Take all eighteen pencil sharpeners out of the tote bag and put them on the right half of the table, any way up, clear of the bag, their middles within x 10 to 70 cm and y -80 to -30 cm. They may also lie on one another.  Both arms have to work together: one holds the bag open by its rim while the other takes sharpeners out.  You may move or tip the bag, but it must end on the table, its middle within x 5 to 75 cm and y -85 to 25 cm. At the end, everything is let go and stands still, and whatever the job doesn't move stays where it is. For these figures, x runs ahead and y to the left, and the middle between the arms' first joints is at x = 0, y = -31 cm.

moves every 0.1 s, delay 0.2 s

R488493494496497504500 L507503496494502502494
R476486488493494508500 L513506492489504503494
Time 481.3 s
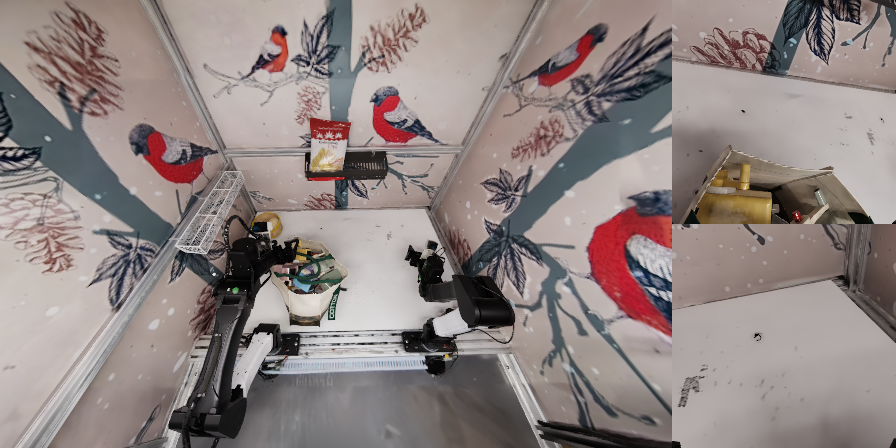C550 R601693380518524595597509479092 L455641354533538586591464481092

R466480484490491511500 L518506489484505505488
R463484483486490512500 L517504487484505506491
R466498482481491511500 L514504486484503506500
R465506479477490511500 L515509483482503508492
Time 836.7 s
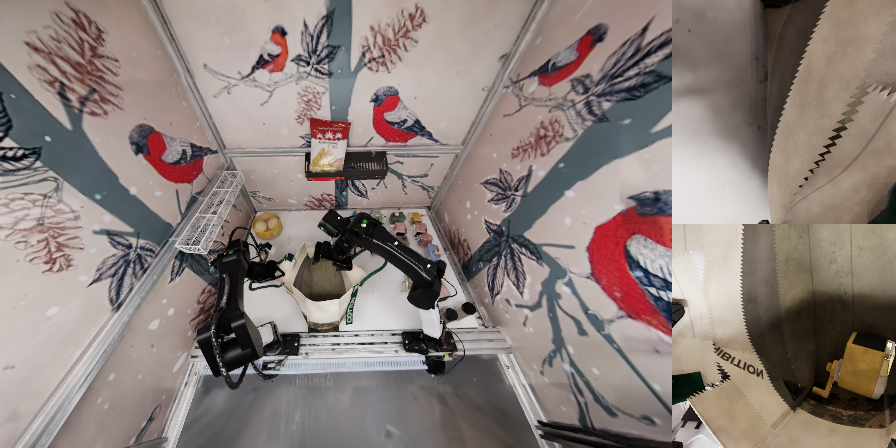C550 R490655335456590497590544494090 L446680339553581526584446497011

R488495486496499503500
R489494487497498503500
R491494486497498503500
R494494485498497502500
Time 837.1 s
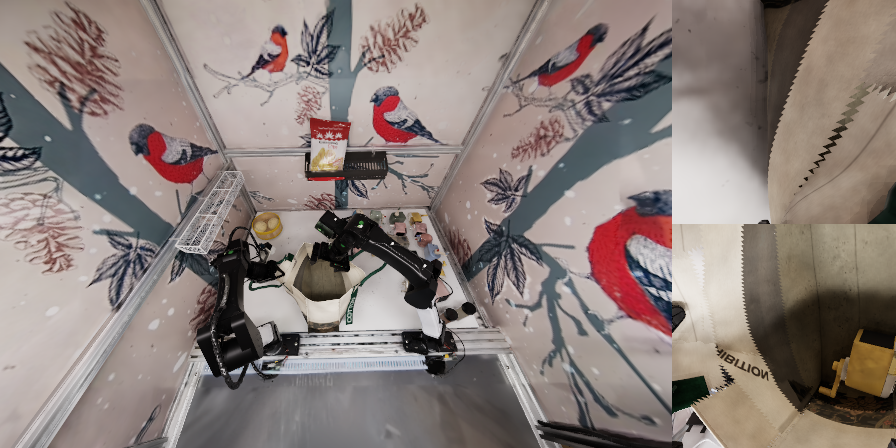C550 R488656335456590496590543491090 L446680339553581526584446497011

R496494485498497502500
R496494485498497502500
R496494486498497502500
R496494486498497502500
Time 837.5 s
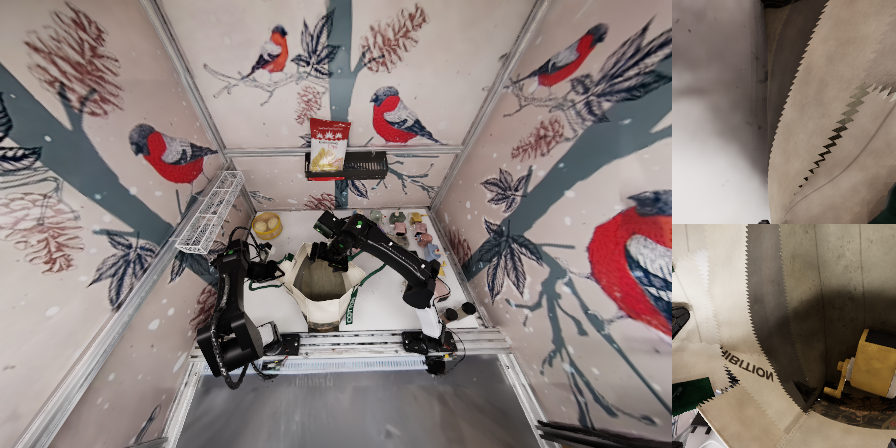C550 R487656334456590496589544490090 L446680339553581526584446497011

R497494488498497502500
R499494492499498502500
R500495497
R501495499
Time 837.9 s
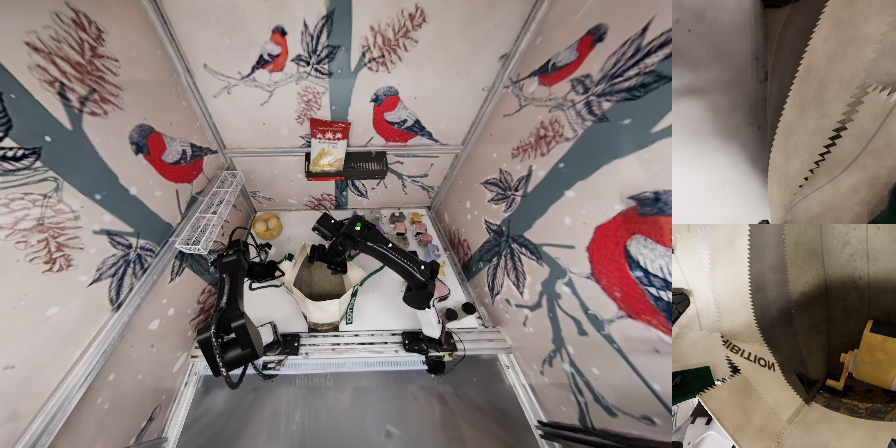C550 R486656332455589493589544491090 L446680339553581526584446497011

R501496499
R501496500
R501496500
R501496500
R501496500
R501496500
R501496500
R501497500
R501498500
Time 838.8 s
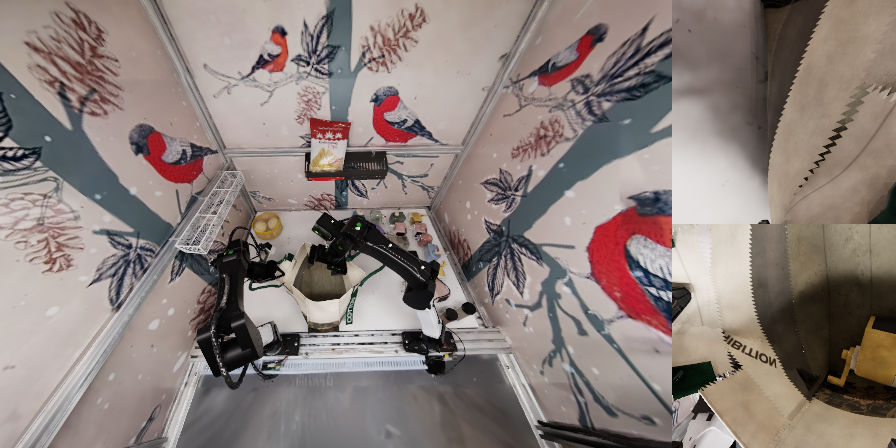C550 R486655331455589493589545491090 L446680339553581526584446497011

hold
hold
R499502501
R499502501
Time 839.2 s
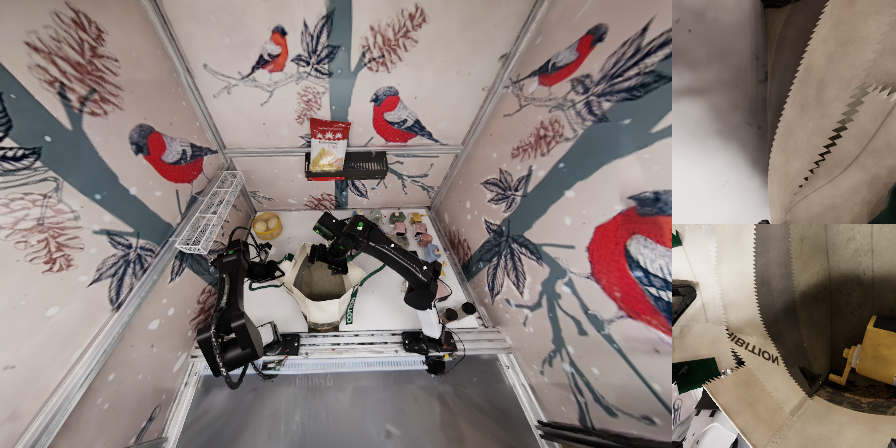C550 R486654331454588493589546491090 L446680339553581526584446497011

R499502501
R499502501
R499502500
R501516496497500494500
R503531492494500489500
R505545488492499484500
R507557487489500480500
R508562487489500479500
R509561487489501478500
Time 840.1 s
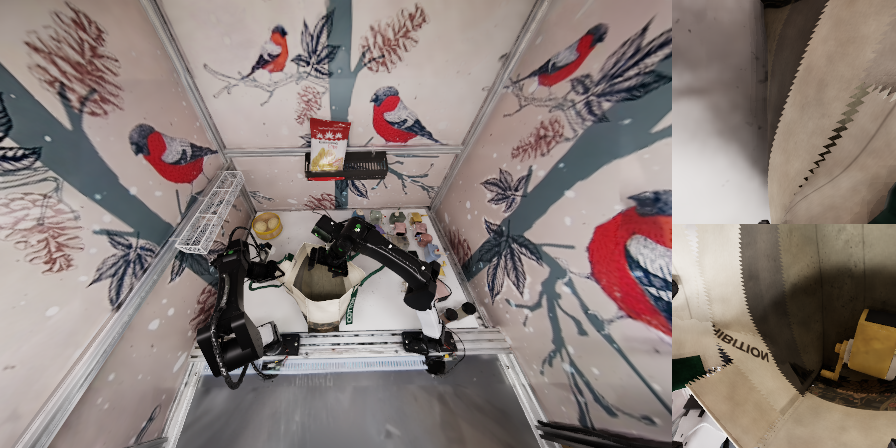C550 R487658329459591490591540491090 L446680339553581526584446497011

R509559486490501478500
R509556486490501479500
R512558485490501478500
R514558485490501477500
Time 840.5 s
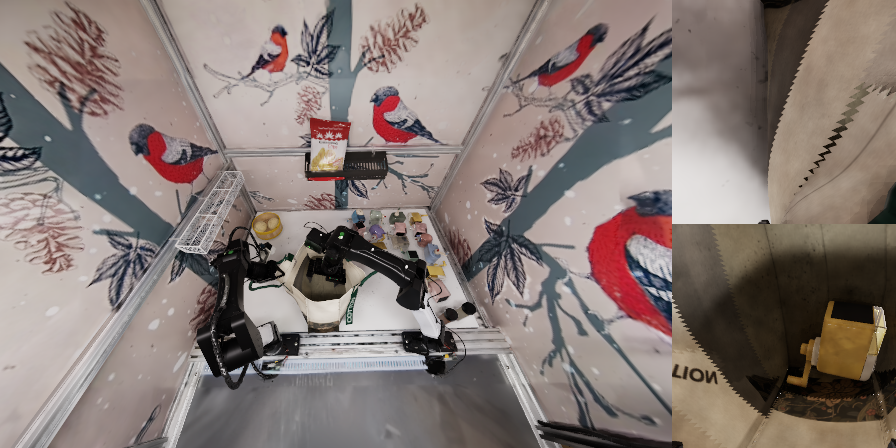C550 R487673325474595481596524489090 L446680339553581526584446497011

R514557485491501477500
R514557483492501479500
R516557482493501481500
R516555483494501483500
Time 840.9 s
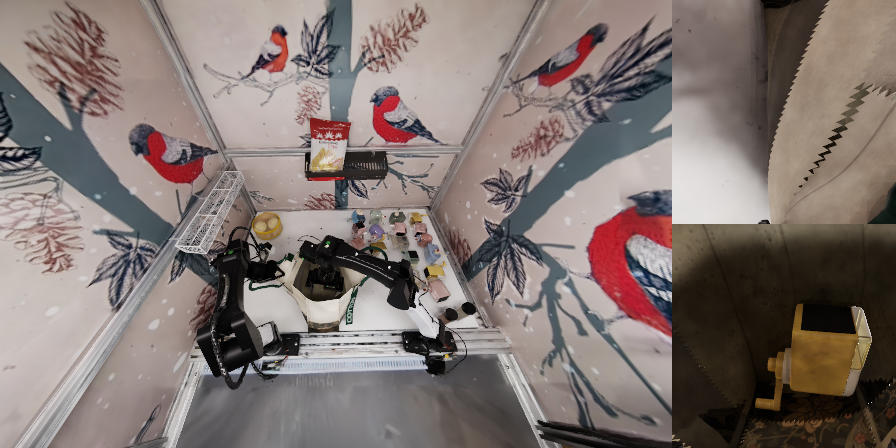C550 R488687321490596474599507488090 L446680339553581526584446497011

R510542490497501488500
R507539492498502491500
R507537492499502492500
R509537491499501492500
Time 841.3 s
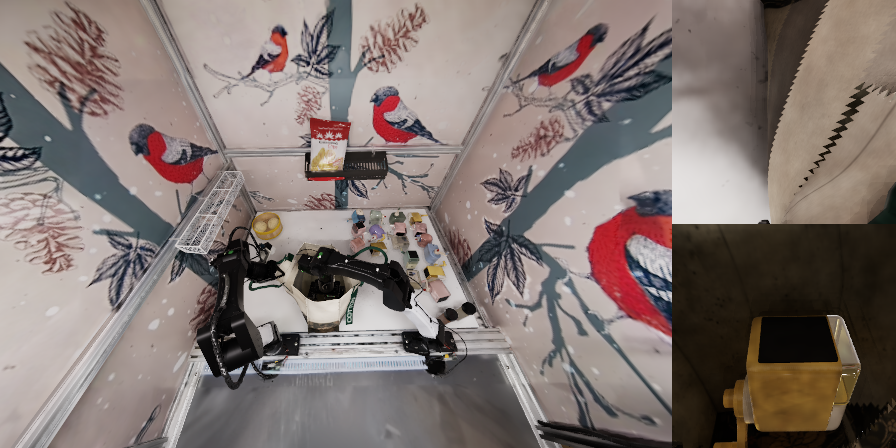C550 R491699316502595468599494489090 L446680339553581526584446497011

R508533491499501493500
R507529493499501494500
R508526494499501494500
R508524495499501493500
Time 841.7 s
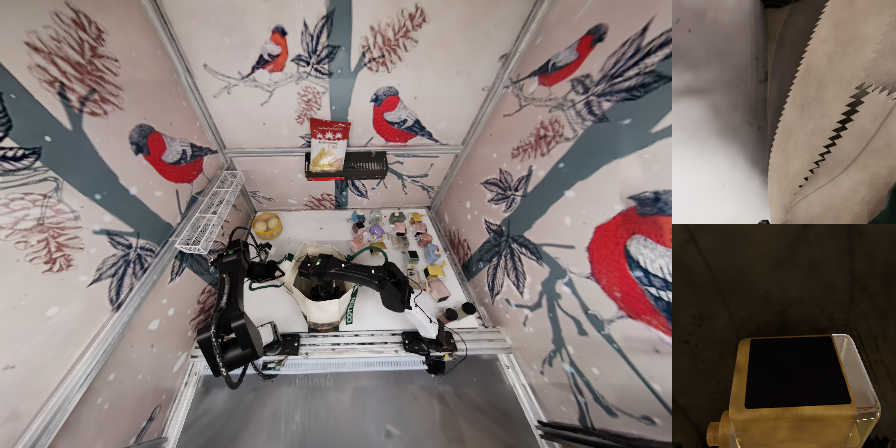C550 R492707314504595468599492488090 L446680339553581526584446497011

R509522495499501493500
R509522494499501493500
R511524493498501492500
R511524493498501492500
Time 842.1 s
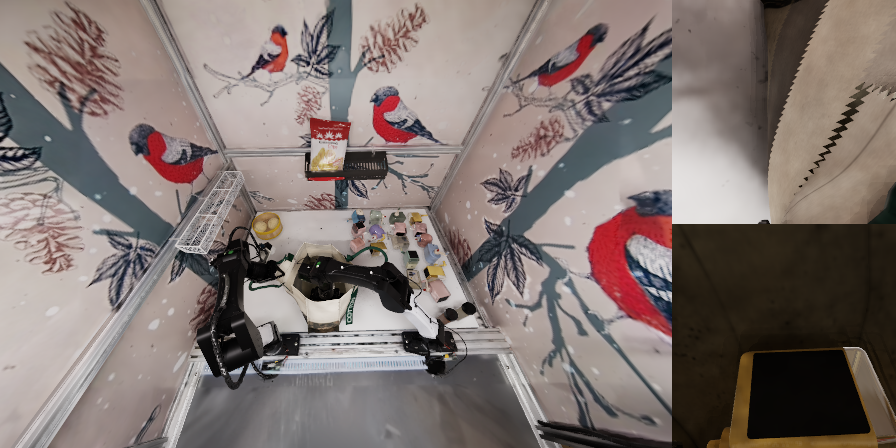C550 R491709313503595468599492488090 L446680339553581526584446497011

R511522494498501492500
R512520495498501492500
R512517495498501492500
R512516495498500492500
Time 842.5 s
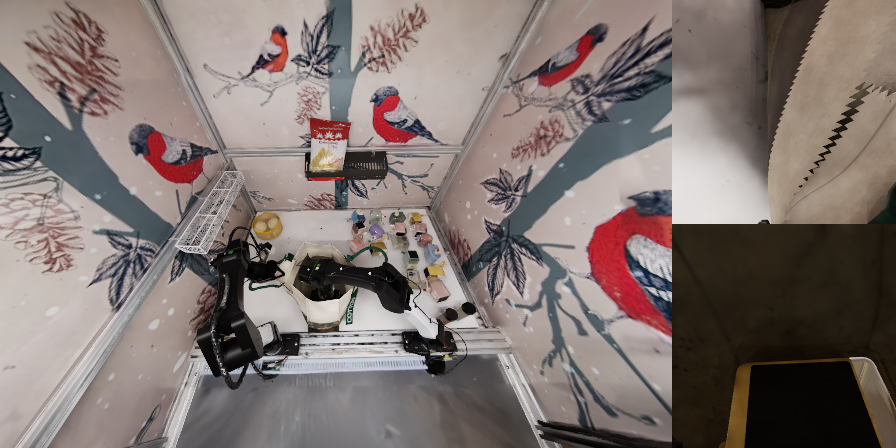C550 R491712313504595468599492488090 L446680339553581526584446497011

R512516495498500492500
R512516495498500492460
R511513496498500493460
R508508498499500495460
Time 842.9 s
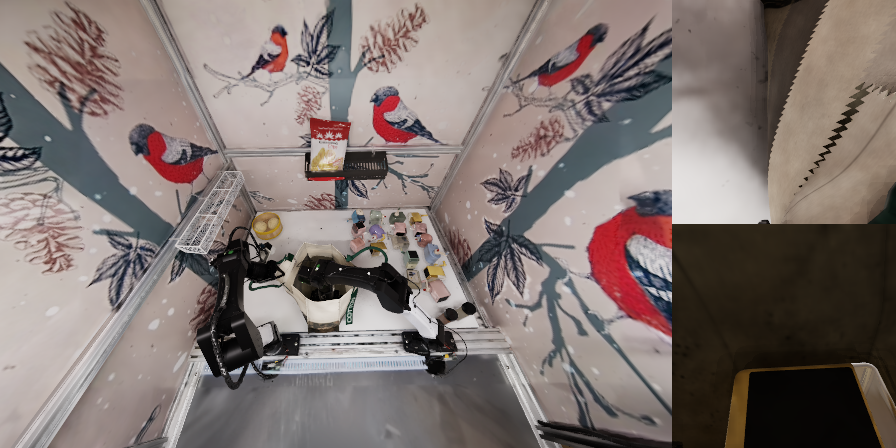C550 R492713312505594468599490488081 L446680339553581526584446497011

R507506498500500496460
R507506498500500496460
R507506498500500496460
R507506498500500496490
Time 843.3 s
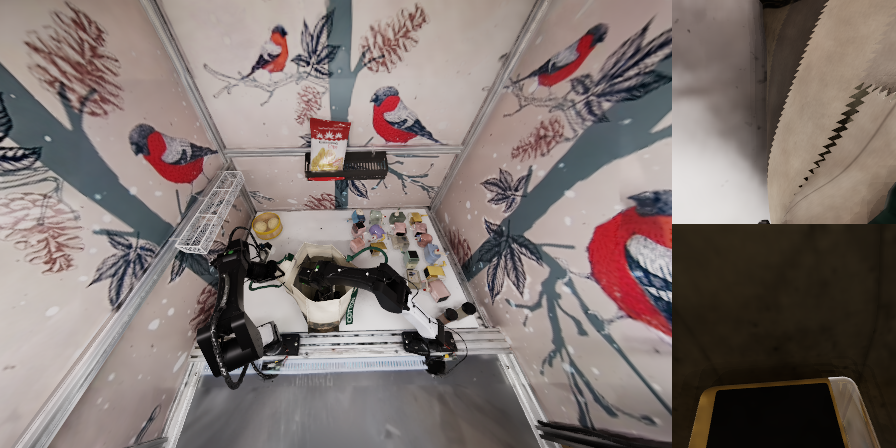C550 R492714312507594467599489488063 L446680339553581526584446497011

R507506498500500496490
R507506498500500496490
R507506498500500496490
R507505499500500496490
R507506499500500496490
R507505499500500496490
R507506499500500496490
R506491501500500497490
R505476504500500497490
R504456508501500500490
R499437513502500506490
R495420517505500516490
R495409519507500522490
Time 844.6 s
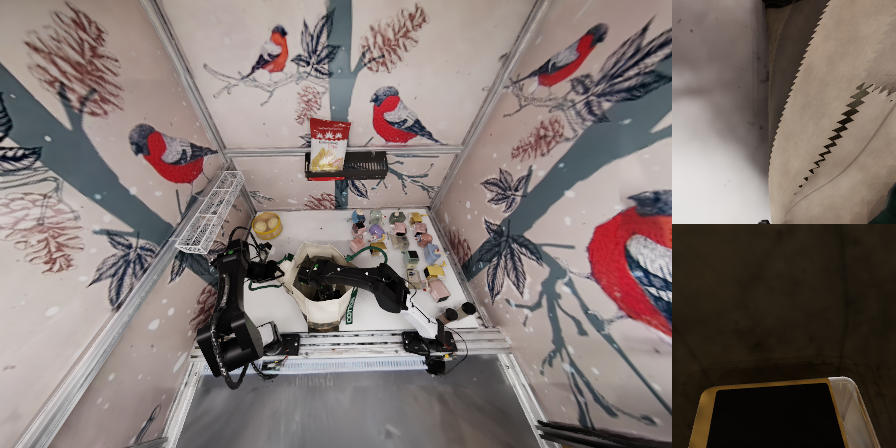C550 R493711313511594468598484488063 L445680339552581526584446497011

R498422516506500520490
R495416518508499524490
R493414517509498526490
R494430513507498522490
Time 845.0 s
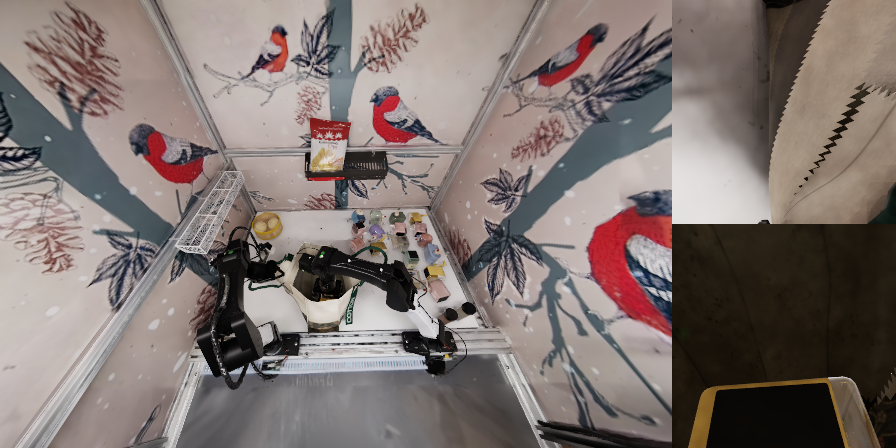C550 R492694318499596473599497486063 L445680339552581526584447497011

R496420511510496526490
R498412510512495528490
R497424507510495525490
R501417506513493527490
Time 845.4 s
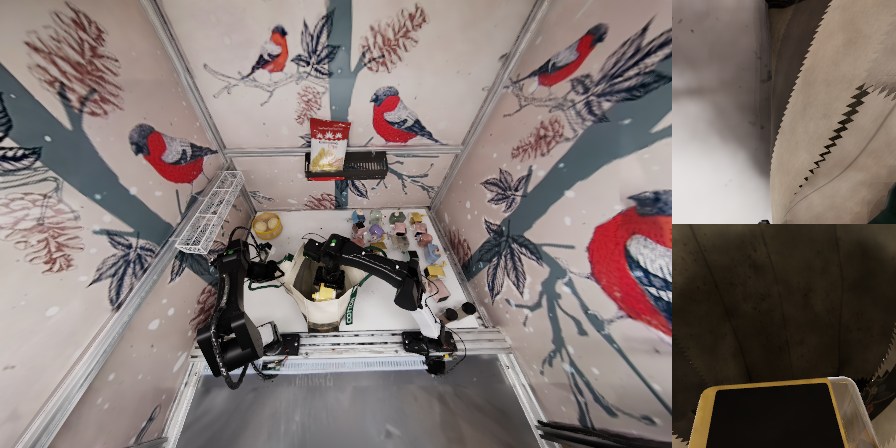C550 R492680323486597479598511486063 L445680339552581525585447496011

R507417505514491527490
R517414504518489528490
R514426505516491525490
R521426503518490525490
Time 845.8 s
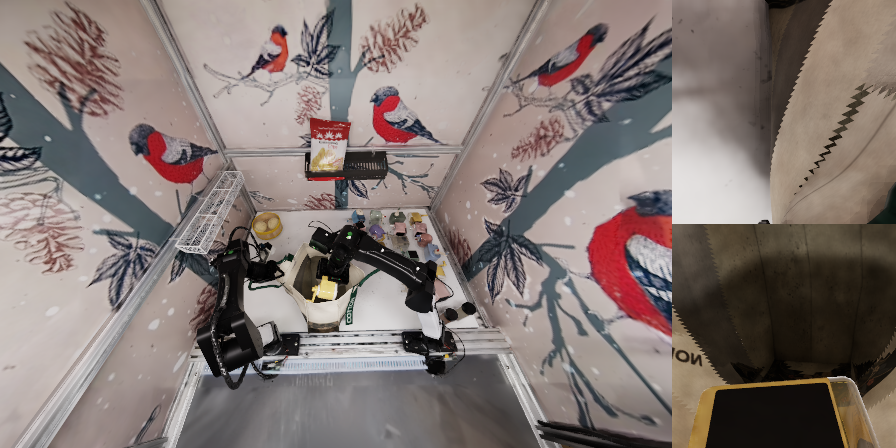C550 R493665324472595487596527494063 L445680339552581525585447496011

R526440504518491520490
R532450506518492517490
R535452507519493517490
R536456508519494516490
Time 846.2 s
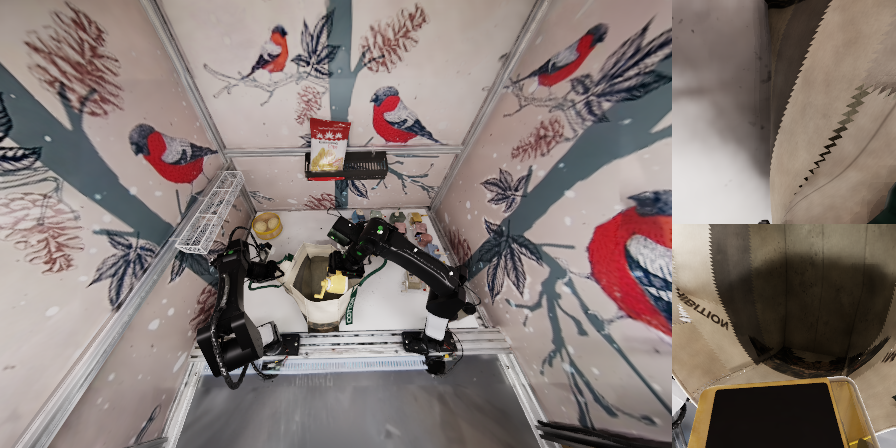C550 R502650323461592494592540504063 L445680339552581526585447497011

R537460508519495514490
R537464508519496512490
R538468508518497511490
R540470507518498510490
